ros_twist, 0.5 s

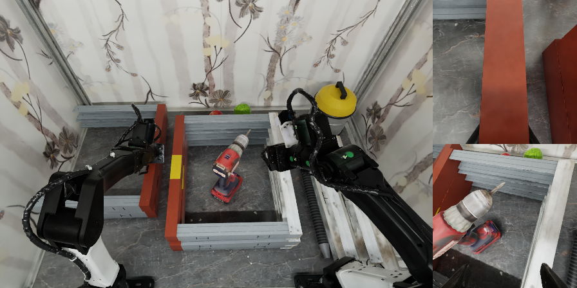R 317 -152 256, 58 34 -74, 32 -93 -18, 70. L 444 237 83, 59 -2 -81, -2 -100 1, 32. Camera -81 20 876, 57 -1 -82, -2 -100 -1

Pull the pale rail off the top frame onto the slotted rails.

right_twist: {linear: {x: 0.040, y: -0.048, z: -0.057}, angular: {x: -0.27, y: 0.28, z: -0.36}}
right_gripper: {position: 0.069}
left_twist: {linear: {x: -0.055, y: 0.001, z: 0.049}, angular: {x: 0.02, y: 0.05, z: -0.03}}
left_gripper: {position: 0.056}
